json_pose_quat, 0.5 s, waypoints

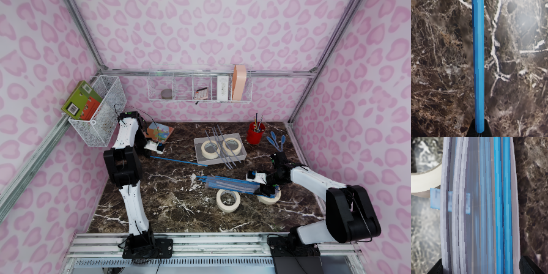R 249 -187 58, 9 50 -86, 98 -18 0, 63. L 394 360 119, -15 -13 -98, -97 18 13, 2. Camera -104 70 871, 64 -1 -77, -1 -100 0
{"right": {"position": [0.249, -0.187, 0.058], "rotation": [0.167, -0.740, -0.619, -0.203], "gripper": 0.063}, "left": {"position": [0.394, 0.360, 0.119], "rotation": [0.101, 0.639, -0.763, 0.002], "gripper": 0.002}}

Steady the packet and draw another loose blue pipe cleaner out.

{"right": {"position": [0.248, -0.189, 0.057], "rotation": [0.166, -0.742, -0.618, -0.198], "gripper": 0.090}, "left": {"position": [0.390, 0.360, 0.121], "rotation": [0.106, 0.638, -0.763, -0.002], "gripper": 0.000}}
